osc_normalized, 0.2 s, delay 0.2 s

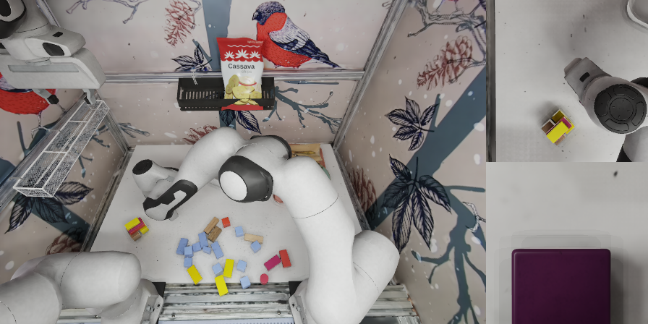R 345 278 30, 0 0 -100, 73 68 0, 61. L 339 353 578, -3 0 -100, -1 -100 0, 78. Camera -120 -58 881, 65 0 -76, -1 -100 0

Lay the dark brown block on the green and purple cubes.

[0.000, -0.002, 0.104, 0.000, 0.000, 0.000, -0.54, 0.000, 0.000, 0.000, 0.000, 0.000, 0.000, -1.00]
